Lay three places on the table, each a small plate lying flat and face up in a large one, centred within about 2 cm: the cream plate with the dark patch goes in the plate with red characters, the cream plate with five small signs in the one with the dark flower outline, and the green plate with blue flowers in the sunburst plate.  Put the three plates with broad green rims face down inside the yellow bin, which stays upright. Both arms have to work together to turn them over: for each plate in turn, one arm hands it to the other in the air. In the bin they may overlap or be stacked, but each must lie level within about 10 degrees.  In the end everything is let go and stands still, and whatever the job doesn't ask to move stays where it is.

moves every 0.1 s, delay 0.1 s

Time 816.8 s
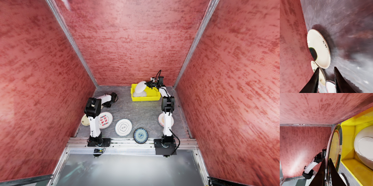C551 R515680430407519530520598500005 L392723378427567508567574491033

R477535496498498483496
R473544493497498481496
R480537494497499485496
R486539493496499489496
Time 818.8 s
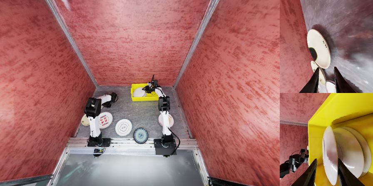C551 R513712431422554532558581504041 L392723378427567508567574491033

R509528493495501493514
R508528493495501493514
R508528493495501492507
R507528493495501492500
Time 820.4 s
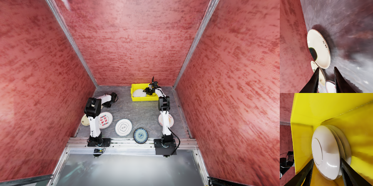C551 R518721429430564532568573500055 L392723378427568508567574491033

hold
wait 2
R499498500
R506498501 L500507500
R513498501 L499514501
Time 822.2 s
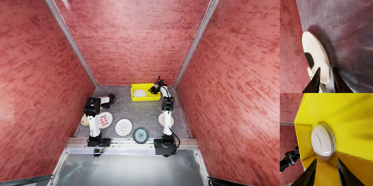C551 R534711425430566527567574495042 L384730380426567509566574493028

R510437482506499500500 L493511500497501499500
R509450474504498500500 L497511499497501499494
R507464465501497500500 L501511498497501499494
R506472463500496499500 L501510498497501499500
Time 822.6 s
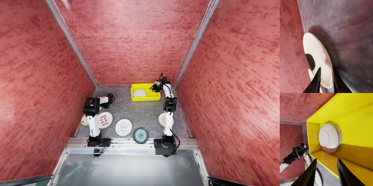C551 R536698419430565528567574497042 L382731380426567509566574493023

R503475461502495499500 L501510498497501499478
R500479459503494499500 L501509498497501499478
R498486454503493500500 L501509498498501500493
R499485469505494500500 L502510498498501498500
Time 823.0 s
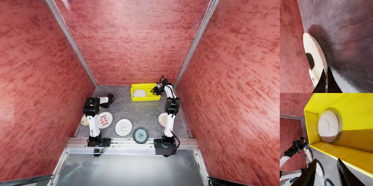C551 R536697405429567521568573496042 L381730380425566509565575492005

R499487471506494500500 L504507498498501498500
R498488469506494500500 L505503498498500497500
R497492459504493499500 L506500498498500497496
R498488469505495499500 L507500498498500497496
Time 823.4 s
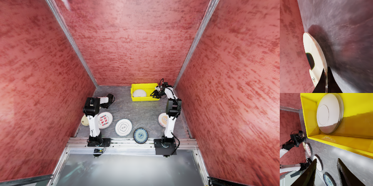C551 R535700393428567515568573498042 L381731380425565510564576492005

R498488470506494500500 L509488500498500499496
R497491467506494500500 L510475502499500501496
R496495459504493500500 L510464504500499502496
R496492468504494500500 L509464505501500504496
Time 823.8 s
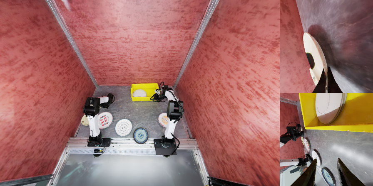C551 R534702382427568511568573501042 L383729379426567507566574489005

R496491469505493500500 L507457505503499506496
R495493465504493500500 L507453503504499507496
R495497457502493500500 L507446503505499508496
R496494466502494500500 L505448504506499509496
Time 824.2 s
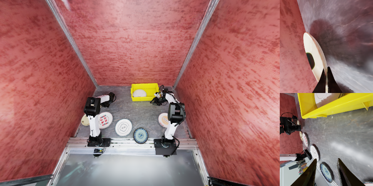C551 R534703373427568508568573504042 L386725380426567505566574487005

R495494466503494500495 L508452496507500508496
R495497463502493500495 L512456487508500507496
R494500454501492500500 L517459479508500506496
R494497465502493500500 L513464481507500506496
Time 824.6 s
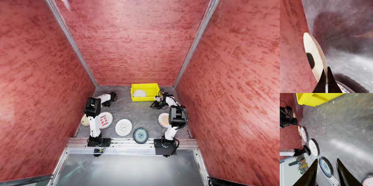C551 R533706360426568503568573507037 L392719377425566507565575487005

R494498464501493500500 L513470478506500505496
R494499461501493499500 L515475473506499503496
R493502454500492499500 L519477466505500502496
R495500463500493499500 L517477474506500502496
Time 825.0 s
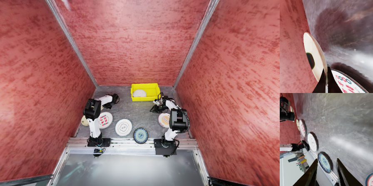C551 R531708348426567498567574510037 L398718368425566508565575486005

R496501464500493499500 L517478474506499501496
R496503460499493499500 L518479472506498500496
R495505452499492498500 L520480465505498500496
R496502462500493498500 L516480471505499500496
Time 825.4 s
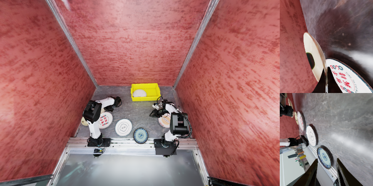C551 R529710336426567492566574512037 L405717360427568509566574486005

R497502463500493498500 L515480470505498501496
R498505460499493498500 L515480468504497501496
R497507452497493498500 L517480463503497501496
R498504461498494498500 L514480469503498501496
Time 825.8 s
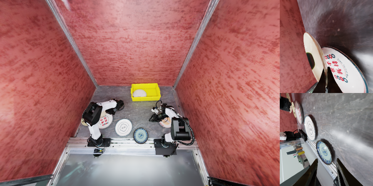C551 R528712327427567488565574515037 L411717352428569509568572486005

R498505462498494498495 L511480468503497502496
R498507463498494498495 L509479469503496502496
R498509462498493498500 L508480468502496503496
R499507468499494498500 L508480471502497503496
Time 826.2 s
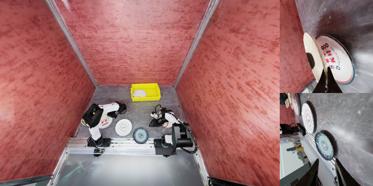C551 R526715313428567482565574517033 L418716342429570508569571487005

R500509478499495498500 L502484478502497504496
R500511485500497498500 L497487484503497504496
R501512490500497498500 L495489488503498504496
R501511492 L494489491502499505496
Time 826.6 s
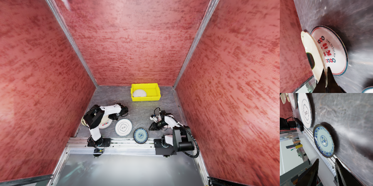C551 R525718308429567479564574518033 L420717337429570507569571489005

R501510494 L496490493502500504496
R501510494 L496490494502500504496
R501510494 L496492494501501505496
R501509494 L496493495501501505496
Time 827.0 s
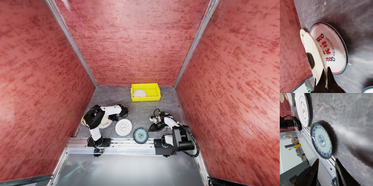C551 R525721307429567479564574520033 L421718336429570506570571490005

R501507495 L496492496501501505496
R501504496 L496492498502501504496
R502502496 L496490498502501504496
R502501496 L495490499502501504496
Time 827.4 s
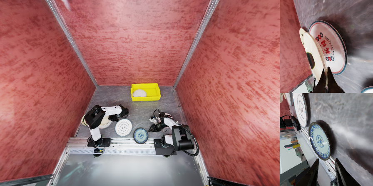C551 R525723307429567480564574520033 L421718335429570506569571491005

R502501495 L495489499501501504496
R502501495 L495489499501501504496
R502500495 L495489499501501504496
R501500496 L495490499501502504496
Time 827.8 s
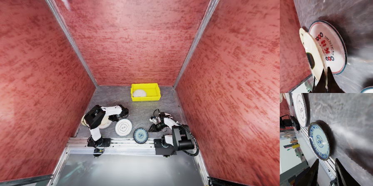C551 R525723307429568479565574520033 L421718335428569506569572491005

R501499496 L496491500501502503496
R500499497 L497493501
L498495502
L499497502
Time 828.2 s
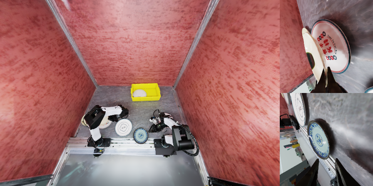C551 R526723306430568478565573519033 L420716335426567507567574490005

hold
hold
hold
hold
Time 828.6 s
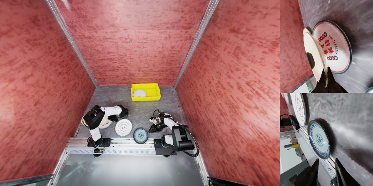C551 R526723305430568478565573519033 L420716335426567508566574490005

L500511501499498500496
L499521502499497499496
L499522501
L499528501
L501528501
L502527502
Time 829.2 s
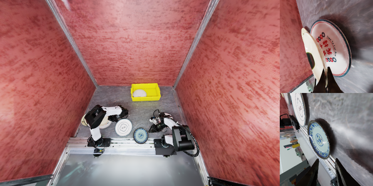C551 R525723305430568478565573519033 L419720335426567507566574491005

L502525502
L502523501
L501522501
L501519500
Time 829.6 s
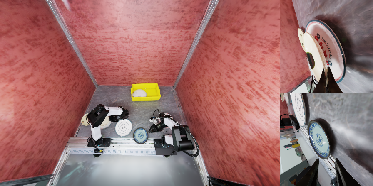C551 R525723305430568478565573519033 L419724335426567507567574491005

L499517500498499500514
L498516500
L498511500498499500509
L499507500
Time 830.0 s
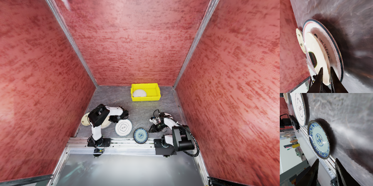C551 R525723305430568478565573519033 L419726335426567507567574492017

L500506500
L500506500
L500506500
L500506500
L500506500
L500506500
L501506500
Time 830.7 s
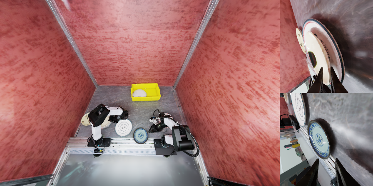C551 R526723305430568478565573519033 L419727335426567506567574491017

L501505500
L501504500
L501502500
hold
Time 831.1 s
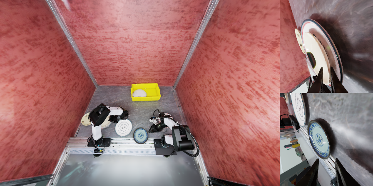C551 R526723305430568478565573519033 L419728336426567506566574491017

hold
hold
R498507502 L507496498
R497514503501500501500 L513490498
R496519502 L518484497500499499508
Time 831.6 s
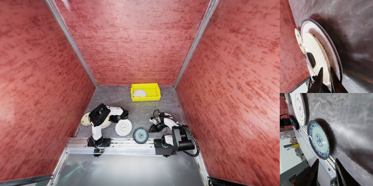C551 R525725305430568478565573520033 L419728336426567505567574491017

R495521502 L521479496500499500508
R493516504 L517471494499498501510
R492511505502501502500 L513465494499496501506
R490506505502502502500 L492469497499492501506
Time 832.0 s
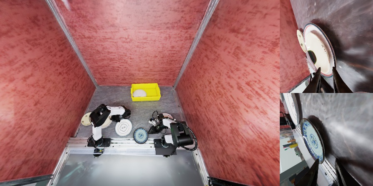C551 R524730304431569477565573520033 L426722336427568506568573491029

R488504503 L473473499499489501500
R491503503 L471480499500490500500
R492504503501502500495 L466485501500490500500
R492504503500502500495 L464489503500492500500
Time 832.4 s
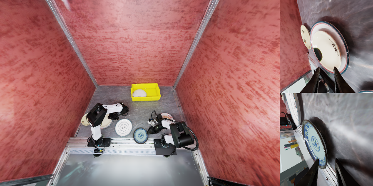C551 R521731304429567477564575520031 L420717337427568498568573498032

R490504501 L459492506500491500500
R492503502 L467492508502494500500
R493503502 L469493512504494499500
R492504502 L468494514504493499500
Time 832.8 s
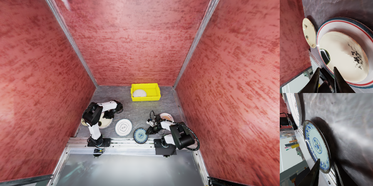C551 R518731303428566477563576519028 L407716338428568486568573505032

R491504502 L461494516505491499500
R494504503501502498500 L469493514505493500500
R498504505502502497495 L471493517505493500500
R501504505502502497495 L470492521506491500500
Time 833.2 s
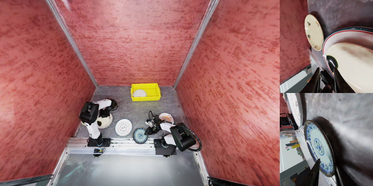C551 R515731302428565476563576519026 L395717340431569476567573514032

R501504504502501498500 L467493524506489500500
R501503504502501499477 L462495525505485501500
R501503504502501499477 L463497525503483501500
R500502504501501499493 L474497519502487501500
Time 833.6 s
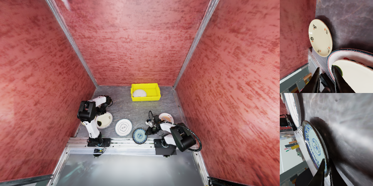C551 R515732302428566477563575519005 L384716347438571467564570530032

R503500504 L479495517501485500500
R505499504 L483494514500483500500
R508484504 L488496517501481500500
R511470503 L491499511501480499500
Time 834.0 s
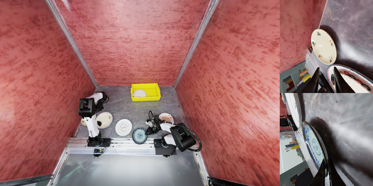C551 R516731302429566477564575518005 L377716353443572460560570540032

R511460502 L498499506500482499500
R512454499500499501496 L503509503500486499500
R515454493497500501496 L504518501500488499500
R513462490495500501496 L504520499499491499500
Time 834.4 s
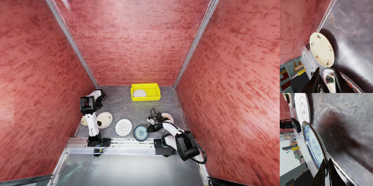C551 R519721307429569484566573521005 L374718357450572452553569549032

R516471495495505501496 L503512500500494500500
R520479501495511502496 L502504503503496500500
R526484510497518502496 L502498504504497501500
R527486514499520502496 L502498504504497501500
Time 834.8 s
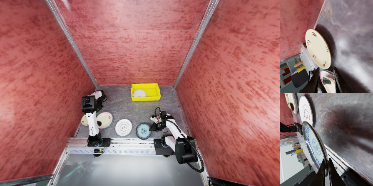C551 R527714309428569492569572508005 L375723356453571447551570549032

R528488515500520503496 L502498504504498501500
R529489515501520503496 L502498504503498500500
R530489515501521503496 L502498504503498500500
R530490514501521503496 L501497504
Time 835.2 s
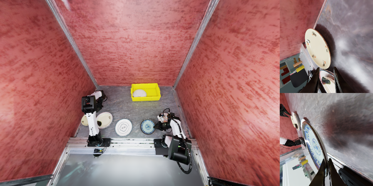C551 R538714315429569512568572488005 L375723356454572448550570551032

R531490513501521503496 L501498502
R531490512501521503496
R532489512501521503496
R533489511502522503496
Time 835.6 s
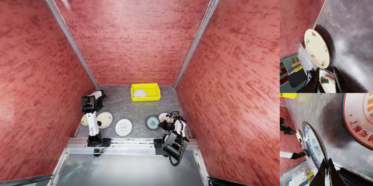C551 R550714319435569531563572470005 L375723357454572448550569553032

R534489510502522503496
R534490509502523503496
R535490508502523502496
R537490508502523502496
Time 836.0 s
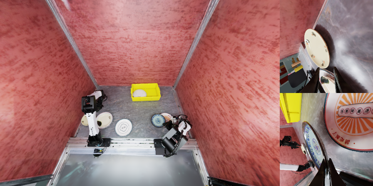C551 R562713321445569547552572455005 L375723357454572448550569553032

R539490507503524502496
R538490507503524502496
R526491506503518502496
R524491506503516502496
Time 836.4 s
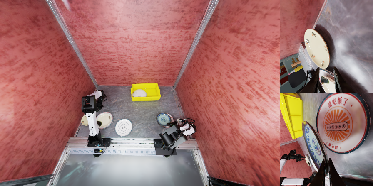C551 R573713321459570558540571443005 L375723357454572448550569553032

R523492506504515502496
R524492505504516502496
R517491506505511502496
R511495506505507502496
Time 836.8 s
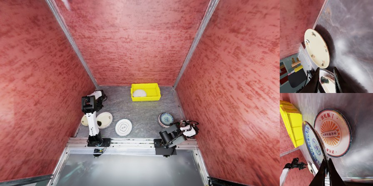C551 R579714321468571563533571437005 L375723357454572448550569553032

R507498506505505503496
R505500506505505503496
R503501505505504503496
R502502505505504503496
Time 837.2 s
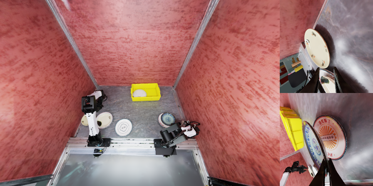C551 R581716321470571564531570436005 L375723357454572448550569552032

R503502505505504503496
R502502505505504503496
R501498505505503503496
R500495505505502503496
